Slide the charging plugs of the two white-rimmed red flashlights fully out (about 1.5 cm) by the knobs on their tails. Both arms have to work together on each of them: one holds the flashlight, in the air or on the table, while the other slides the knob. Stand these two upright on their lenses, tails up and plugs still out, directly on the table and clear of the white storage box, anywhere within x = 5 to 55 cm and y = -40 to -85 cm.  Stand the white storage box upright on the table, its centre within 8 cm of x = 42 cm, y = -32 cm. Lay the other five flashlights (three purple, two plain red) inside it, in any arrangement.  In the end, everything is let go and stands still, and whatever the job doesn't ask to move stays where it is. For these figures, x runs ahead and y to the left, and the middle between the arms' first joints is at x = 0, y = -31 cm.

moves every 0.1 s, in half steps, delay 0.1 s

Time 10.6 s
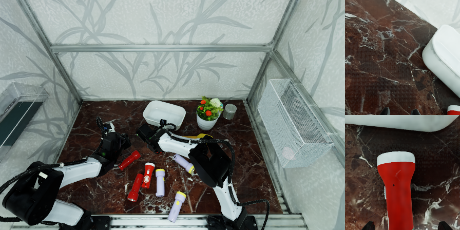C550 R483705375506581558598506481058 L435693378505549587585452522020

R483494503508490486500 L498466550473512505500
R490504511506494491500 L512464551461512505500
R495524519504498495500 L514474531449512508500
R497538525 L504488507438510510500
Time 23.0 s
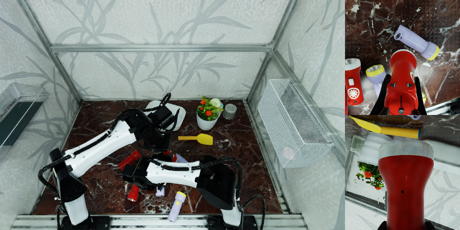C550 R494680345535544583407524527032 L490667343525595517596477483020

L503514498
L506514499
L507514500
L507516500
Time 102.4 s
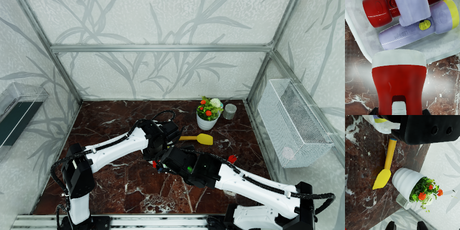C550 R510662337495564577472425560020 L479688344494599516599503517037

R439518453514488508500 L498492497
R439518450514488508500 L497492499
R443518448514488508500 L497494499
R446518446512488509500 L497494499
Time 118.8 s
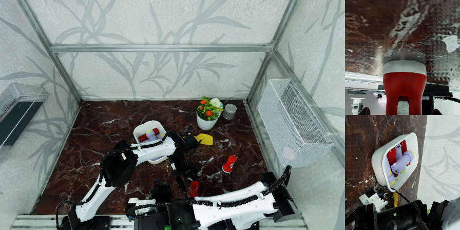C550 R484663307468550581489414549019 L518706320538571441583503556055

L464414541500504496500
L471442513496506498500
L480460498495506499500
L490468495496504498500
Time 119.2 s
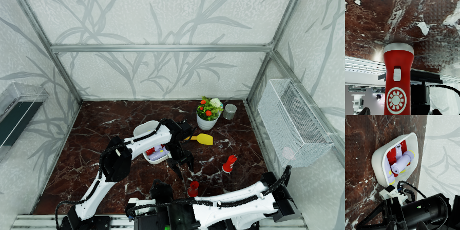C550 R484663307468550581489414549019 L514698327538571441583502556055

L496468498499502494500
L501464502502502492500
L504464502502502492500
L504464502502500492500
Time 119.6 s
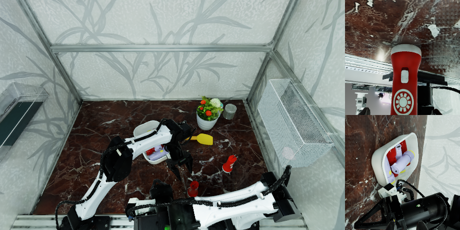C550 R484663307468550581489414549019 L513698326536571440583505555055

L504470502500500493500
L500480500
L502480499
L503484501
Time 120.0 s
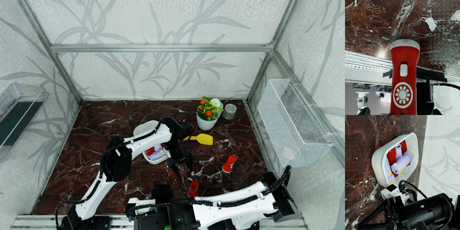C550 R484663307468550581489414549019 L513696327537571440584503555055

L503484498
L502486499
L503488501
L503492501
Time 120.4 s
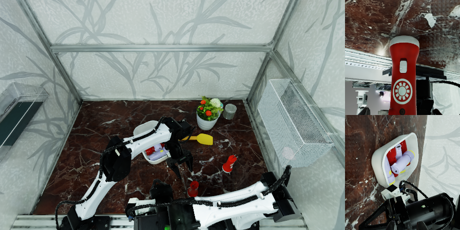C550 R484663307468550581489414549019 L513695326538570439584502555055

hold
hold
hold
hold
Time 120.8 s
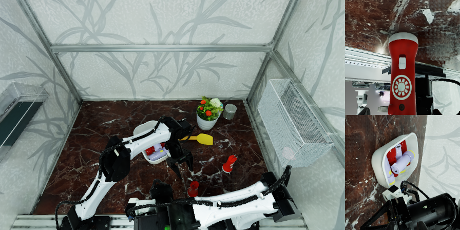C550 R484663307468550581489414549019 L513694326538570440584502555055

hold
hold
hold
hold
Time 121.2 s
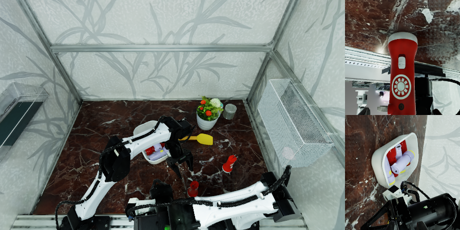C550 R484663307468550581489414549019 L513694327539570440584501555055

hold
hold
hold
hold
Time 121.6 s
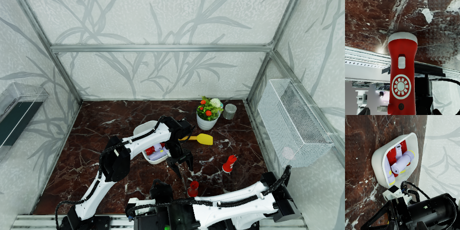C550 R484663307468550581489414549019 L513694327539570440584501555055

hold
hold
hold
hold
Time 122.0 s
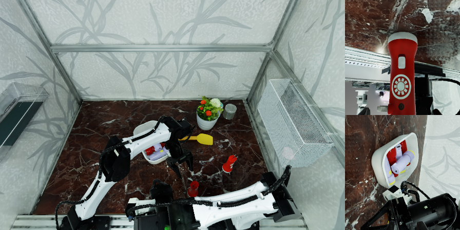C550 R484663307468550581489414549019 L513694327539570440584501555055

done
